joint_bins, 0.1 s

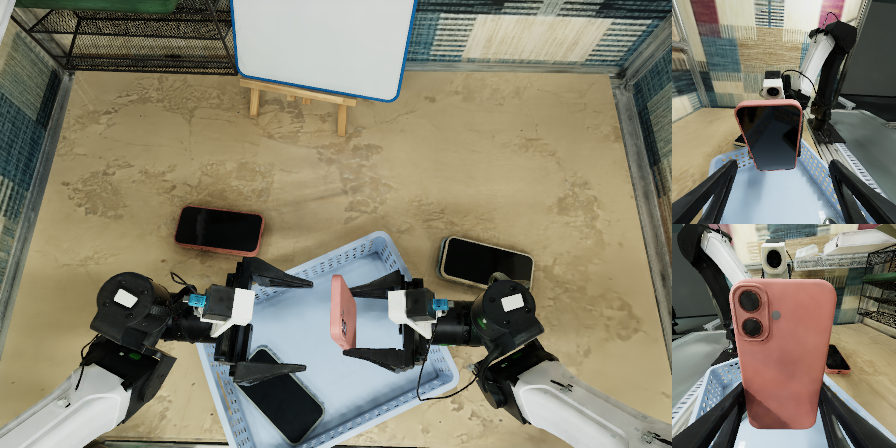R joints 29 89 23 60 -62 -1, 217 -22 173, 0 100 -4, 100 0 -7, 74. L joints -24 77 23 53 69 -1, 207 46 213, -4 -100 -1, -100 4 6, 93. Camera 150 -4 756, 32 1 -95, 3 -100 -1

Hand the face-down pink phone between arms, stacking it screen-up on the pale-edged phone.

128 129 128 130 127 129 170 128 129 128 130 128 127 255
